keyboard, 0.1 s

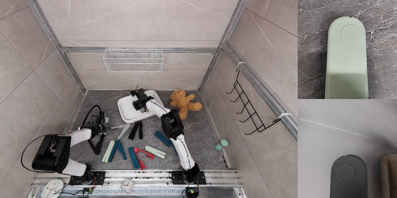R -96 814 622, -40 78 47, 77 0 64, 30. L -335 865 449, 0 83 56, 100 1 -1, 37. Camera 884, 1 76 65, 100 -1 0

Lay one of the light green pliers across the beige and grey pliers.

R> f7 x15 L> x21
